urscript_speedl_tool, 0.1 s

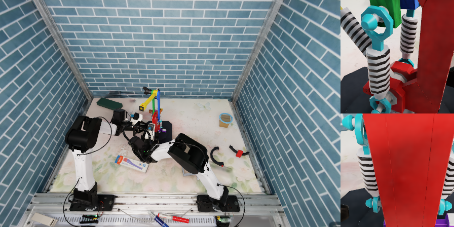R -91 773 517, 19 27 94, 98 4 -21, 44. L -133 776 556, 97 20 11, 11 1 -99, 19. Camera 861, 1 76 65, 100 -1 0

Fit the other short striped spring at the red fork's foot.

speedl(in_tool([-0.010, 0.009, 0.026, 0.00, 0.00, 0.00]), a=5) # right
rq_move(129) # right
speedl(in_tool([0.000, 0.000, 0.000, 0.00, 0.00, 0.00]), a=5) # left
rq_move(200) # left
